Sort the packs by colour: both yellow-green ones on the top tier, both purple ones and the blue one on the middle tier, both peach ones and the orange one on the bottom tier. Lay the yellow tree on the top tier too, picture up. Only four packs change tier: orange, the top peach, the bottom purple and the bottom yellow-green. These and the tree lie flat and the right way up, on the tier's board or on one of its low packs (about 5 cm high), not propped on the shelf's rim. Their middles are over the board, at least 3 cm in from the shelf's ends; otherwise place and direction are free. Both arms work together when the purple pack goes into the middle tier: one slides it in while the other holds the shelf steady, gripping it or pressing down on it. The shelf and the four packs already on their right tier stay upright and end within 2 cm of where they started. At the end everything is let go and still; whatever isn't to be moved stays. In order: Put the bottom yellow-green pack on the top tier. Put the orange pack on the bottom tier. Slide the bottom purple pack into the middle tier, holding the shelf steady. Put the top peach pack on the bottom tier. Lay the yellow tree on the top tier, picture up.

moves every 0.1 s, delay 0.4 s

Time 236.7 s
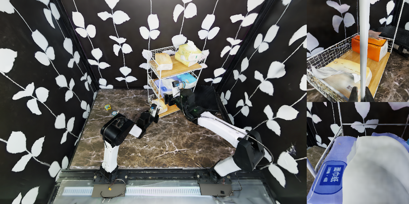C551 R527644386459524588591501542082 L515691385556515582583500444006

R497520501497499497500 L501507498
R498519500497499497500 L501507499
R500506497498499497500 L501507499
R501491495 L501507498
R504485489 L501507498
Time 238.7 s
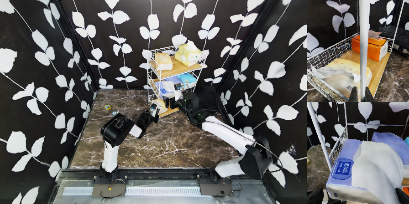C551 R528643379457523587589500545095 L515691385556515582583500444006

R505495496 L501507499
R504496498 L501507499
R502498499 L501507499
L501507499
L501507498
L501507499
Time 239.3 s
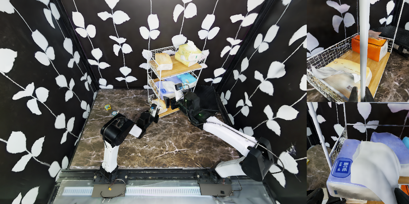C551 R530642378457524587590499544095 L515691385556515582583500444006

L501507499
L501507498
R499506500500502501460 L501507499
R499512499500504501460 L501507499
R499518499500507501474 L501507498
R500519500500508501494 L501507498
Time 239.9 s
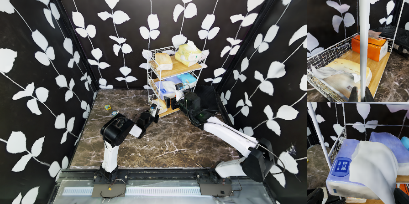C551 R530642378458524588590499543095 L515691385556515582583500444006

R498510510501507502500 L501507499
R495504520502505503500 L501507498
R489502533501504502500 L501507498
R485496542502502503500 L501507499
R488490535503502504500 L501507499
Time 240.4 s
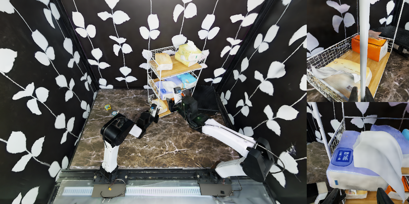C551 R529647376462526589592498540051 L515691385556515582583500444006

R491490530503501504500 L501507498
R491492525502500503500 L501507498
R492492521502500503500 L501507498
R496496515 L501507498
R501496503 L501507499498501501534
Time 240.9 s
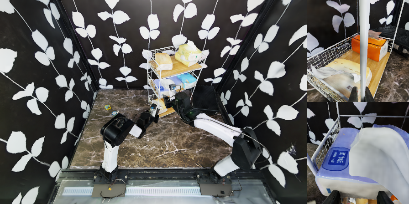C551 R525650386465526590593498536051 L515691385556515582583500444006

R503494496 L501507499498501501534
R509490483 L497507493498501501524
R515487470 L493503489
R516485470 L491500487
R512479474502500502460 L482496479
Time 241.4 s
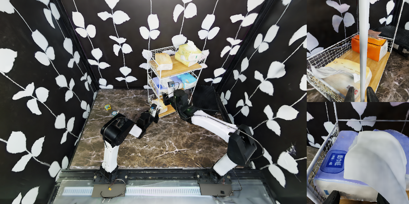C551 R523649390466525591593498536051 L515692385556516581582500443027

R509480479501501501460 L475487473
R508488484499502500476 L474481473504499497500
R506480490499503500500 L469475484506498496536
R505470496499504500500 L464475495506498497536
R503465500500504501500 L462479500505498497519
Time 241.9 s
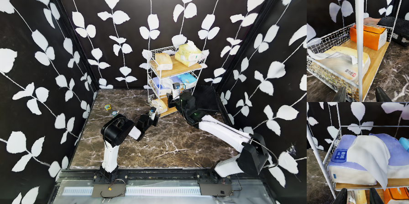C551 R528642381465522591593499536022 L512698380556523580582500442039

R502458503501504502500 L460481505504498498500
R501463504500505501500 L461482507504499499500
R500464506500505500500 L457483510503500500500
R498477506499504499500 L467487506
R498481507498504498500 L468491504501501501500
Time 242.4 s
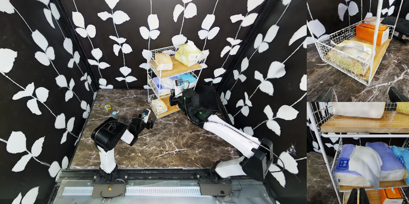C551 R529630377467520592594499534005 L500696374555522581583499444074

R498480508497504498500 L467494504
R497471508498504498500 L461493506500501501500
R499476506499504499500 L466491506
R499480505499504499500 L469488506
R498484507498504498500 L469486508502502501500
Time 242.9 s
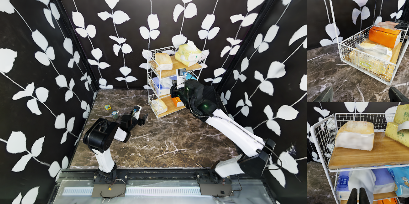C551 R530614378471516594596500529005 L485692380552520583585499447074

R496479509498504498500 L462484512502502501500
R497484507498503498500 L468485510
R499491505498502498500 L470486508502502502500
R499499504497502497500 L469488508501502502500
R497500506497502498500 L463487510
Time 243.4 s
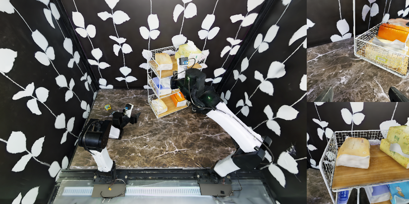C551 R529600380475514596597500525005 L470693384551523583586497449074

R496501506497501498500 L467488509
R496504505498501498500 L468492507500501501500
R496506504 L468496507499501501500
R496507505 L462497510498501501500
R496506505 L467499508
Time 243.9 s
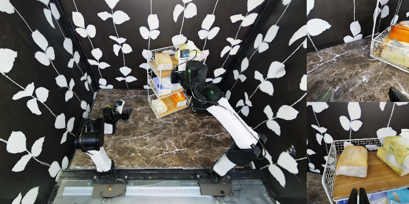C551 R529593381477513596597500523005 L455689389549523584587498450074

R496506505 L468500507498501501500
R497505504 L468501507497501501500
R498502502 L461500510
L466499507
R501497500 L467502506497500501500
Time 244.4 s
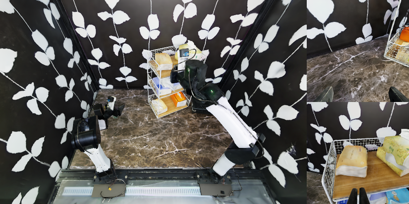C551 R529594381478515596597499522005 L441686394547523585588499452074

L467504506497500501500
L461504510497499501500
L466504507497499501500
L469512505496498501500
L471520505495497501500
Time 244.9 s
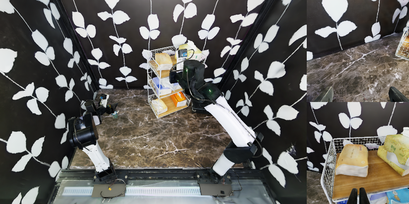C551 R528595382478515596597499522005 L427686399546525585588499453074

L470524506494496502500
L473529504494495502500
L479528502495495503500
L484526501495494503500
L485522502496494503500
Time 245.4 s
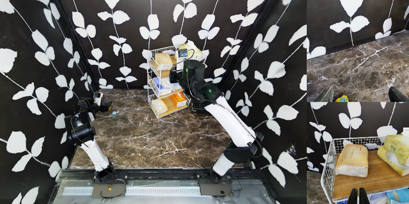C551 R528595382478515596597499522005 L414689404542528586590499456074

L485516502497494503500
L486512502499495503500
L487509502499495503500
L488507502500496503500
L489506502500496503500
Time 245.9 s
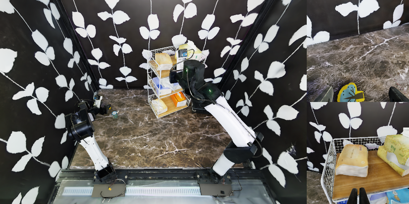C551 R528595382478515596597499522005 L409700405538535585592496460074

L490506502501496503500
L490506502501496503500
L491504501501497503500
L493502500500497503500
L494500500501498502500
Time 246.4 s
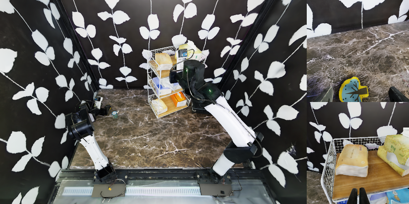C551 R528595382478515596597499522005 L408705405535538585593496463074

L494500500
L494499499
L495500499
L495500499
L496501499
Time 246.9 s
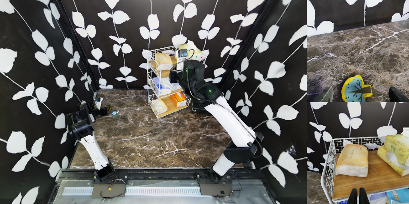C551 R528595382478515596597499522005 L407707405533539586594497465074

L497501498
L498502498
L499502498
L501502498
L501502499
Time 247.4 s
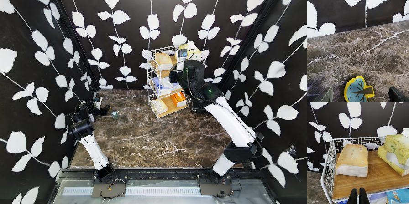C551 R528595382478515596597499522005 L406706406532538587594499466074

L501502499
hold
hold
R500500500504497479500
R500500500509494457500
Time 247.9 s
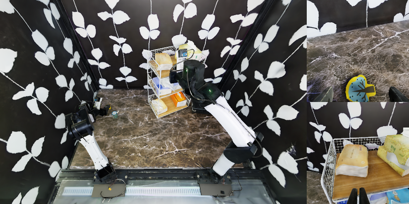C551 R528595382478515596597499522005 L405706405532538587594499466074

R500500500513491438500
R500500500515490428500
R500500500516489423500
R500500499517489421500
R500500499517488420500
R501500499517488420500
R501501502513489441500
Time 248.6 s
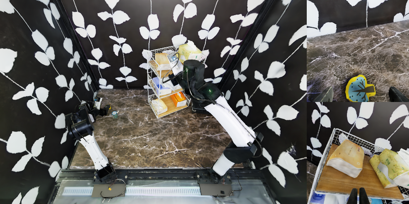C551 R528595382478515596580447527005 L405706405532538587594499466074

R501501505509490463500
R500502512505487480500
R500503518503483490500
R498504522502479494500
R493505522501476496500
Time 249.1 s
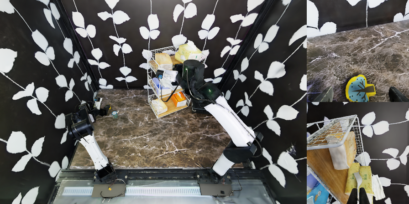C551 R528595382477516596509402518005 L405706405532538587594499466074

R489505521501473497500
R487501519501472499500
R488499516501472500500
R488499514501472500500
R485502512501475499500
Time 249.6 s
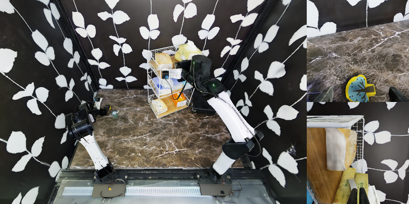C551 R532596392463517591494401516005 L405706405532538587594499466074

R483506512501478499500
R476508513502483501500
R474508516503489502500
R480505511502493502500
R486502508502496502500
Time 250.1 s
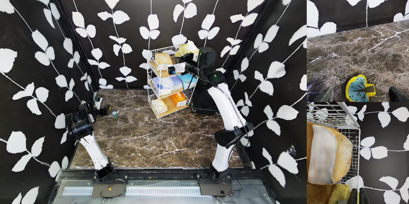C551 R531595402439513578493401510005 L405706405532538587594499466074

R488501503502497502500
R490505500501498501500
R492513500499498499500
R494519499496499498500
R497511495497499498500
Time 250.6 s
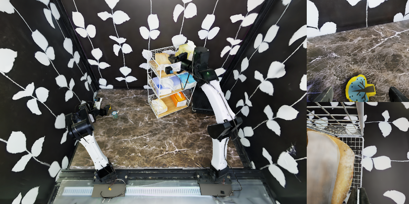C551 R525599409431510572493401508005 L405706405532538587594499466074

R499507492497499498500
R499510492497499497500
R499512492496499497500
R499515492495499496500
R498518493494499496500
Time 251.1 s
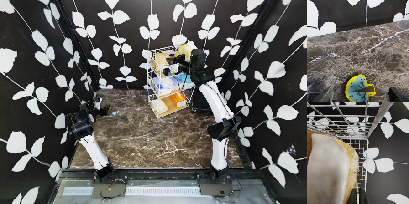C551 R523602411431510571493400507005 L405706405532538587594499466074

R498519494494499495500
R498519494493499496500
R498519494493499496500
R498519494493499496500
R498518494493499496500
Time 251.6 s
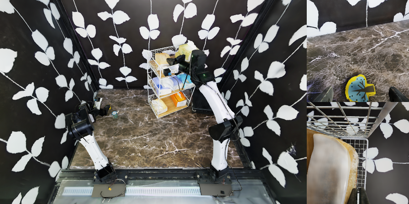C551 R523603411431509571493400506005 L405706405532538587594499466074

R498518494493499496500
R498518494493499496500
R498518495493499496500
R498518496493499496500
R498517498493499497500
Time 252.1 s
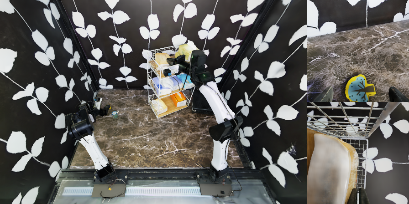C551 R523603410431509572493400505005 L405706405532538587594499466074

R498516499494500497500
R498515500494500498500
R498514501495500498500
R498514502495499498500
R498514502495499498500
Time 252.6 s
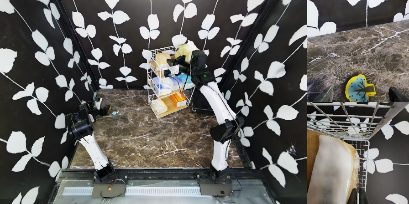C551 R523603409430511571492401506005 L405706405532538587594499466074

R502514498494500498500
R506514495494500497500
R511514490493500496500
R515514488492499495500
R519514488493500496500
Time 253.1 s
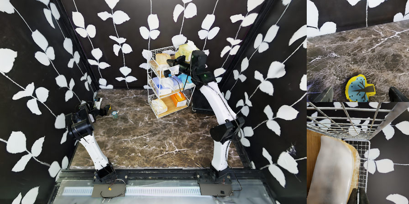C551 R523603408431511571491401507005 L405706405532538587594499466074

R520514488493499496500
R523513488493500496500
R523513490493501496500
R523511490494501496500
R524509490494501496500
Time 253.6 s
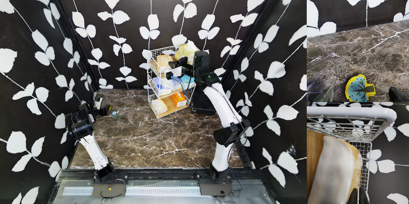C551 R526603402430516570488401511004 L405706405532538587594499466074

R522504492495501497500
R519499494496501498500
R515484497499501500500
R514469497501502501500
R511465500503502503500
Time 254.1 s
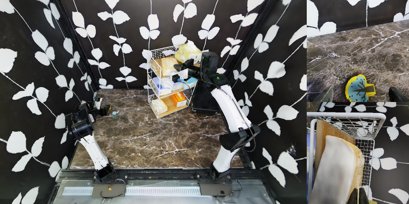C551 R533604396430521568485402515004 L405706405532538587594499466074

R509463502506501504500
R507473503505501504500
R506478506506501504500
R504483506491506519500
R504481507477511534500
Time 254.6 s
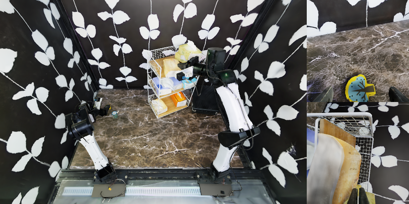C551 R536599393431526567483404520004 L405706405532538587594499466074

R504480508464515547500
R504478508457518555500
R504477508454519559500
R504476507452520562500
R504475507453520561540
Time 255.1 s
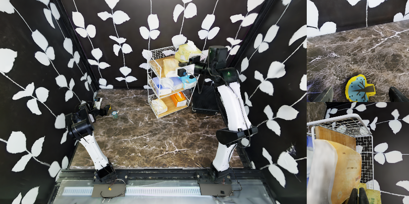C551 R537598392431529567498407537004 L405706405532538587594499466074

R505475507453520561540
R504475507469515545540
R505475507485510530540
R504475507497506518540
R504474507504504511523
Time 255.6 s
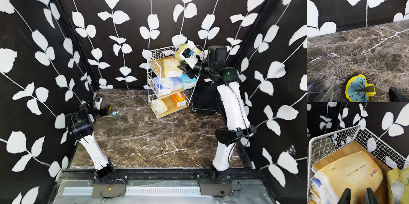C551 R537599392431529566556465575033 L405706405532538587594499466074

R505472507508503508508
R505471506510502507500
R504472506511501505500
R502474505511501504500
R500478502509500503500
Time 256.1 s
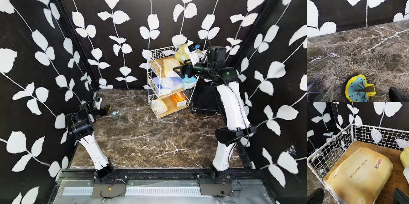C551 R537600392431530566570504572094 L405706405532538587594499466074

R499486502507500502500
R499492502504499501500
R499497501
hold
R500503501
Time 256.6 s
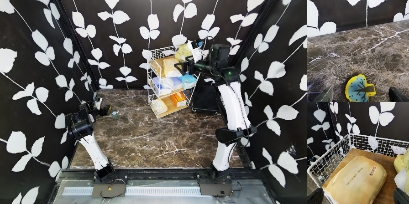C551 R538594393431523569571503570095 L405706405532538587594499466074

R500504502
R500504502
R501504502
R500504501
R500503501
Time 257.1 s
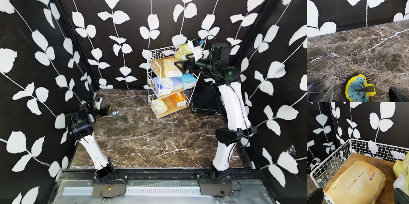C551 R538592393430520569570501571095 L405706405532538587594499466074

R500502500
R500502500
R500502500
hold
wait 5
R499500500501503500500 L502503505
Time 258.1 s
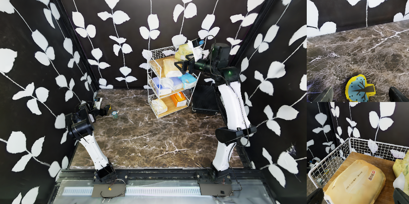C551 R538593394430520569570502571095 L405706405532538587594499466074

R498499500501505500500 L503506509
R497499500501510500500 L503514514
R497491496503513501500 L503516519
R497485493505515502500 L501511518502499502500
R501480493506517503500 L498506514503498503500
R504478495507519504500 L495501511504498503500
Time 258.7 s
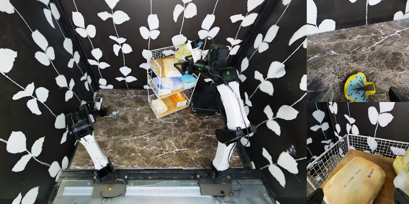C551 R538596396432523570572502569095 L406709405532539586594497466074

R504479497507520504500 L493499511504498504500
R504482497506520504500 L494497510504498503500
R505482497506520504500 L495497508503498503500
R506483497505520504500 L496496507502498502500
R507482496506521504500 L496496506502498502500
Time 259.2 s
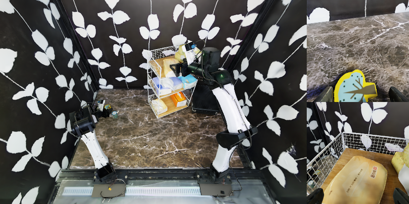C551 R534598395443524579581500559095 L408717408534541585594496465074

R507482496506521504500 L496496506502498502500
R507483497506521505500 L496496506502498502500
R507485498505520505500 L497496506
R506487499505520505500 L498496505
R504488501505520504500 L499497504
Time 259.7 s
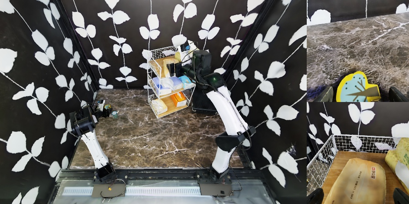C551 R531598395460523589591497542095 L407717408533540586594497465074

R503492502504520504500 L499498502
R504496502503517503500
R506501500501515503500
R507511499499511503500
R506518498498507503500
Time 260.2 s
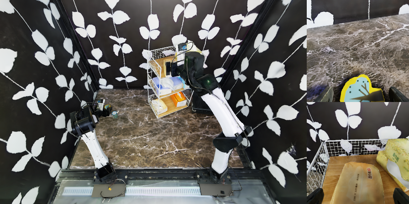C551 R530595394477519596597496524095 L406716410531539587594499467074

R504520498498505502500
R506509494500504504500
R508494491503503507500
R507491490504502507500
R506492491504502506500
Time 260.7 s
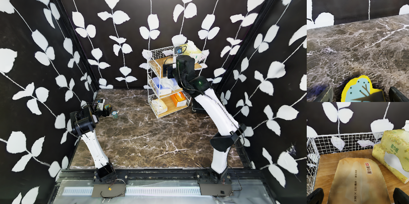C551 R529603396489523597599494512095 L406716410531539587594499467074

R506491492504502506500
R505488493504502506500
R505487492504502506500
R506488492504502506500
R506491492504502505500
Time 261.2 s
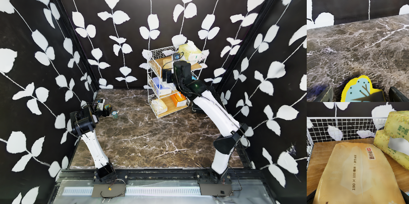C551 R530611396491527596599494511095 L406716410531539587594499467074

R506491492504502505500
R505490492504502505500
R505489493503502504500
R505489493503502504500
R505489493503501503500
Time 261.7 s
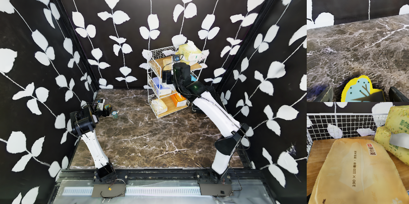C551 R530612396491526596599495511095 L406716410531539587594499467074

R505489493503501503500
R505489493503501503500
R503490495503501503500
R502493497502501502500
R500497499
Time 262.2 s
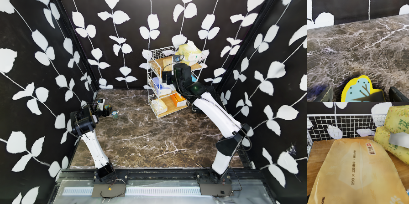C551 R530612396491525596599496511095 L406716410531539587594499467074

hold
R499502501
R499502501
R499502501
R499502501
